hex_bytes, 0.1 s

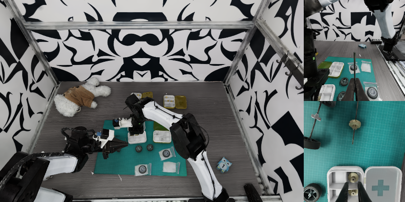R -92 844 456, -33 94 -4, -13 0 99, 13. L -104 725 333, 99 7 9, 9 0 -100, 1. Camera 892, 1 79 62, 100 -2 0

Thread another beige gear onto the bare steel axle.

800800800800800800DE2800800800800800800FFF
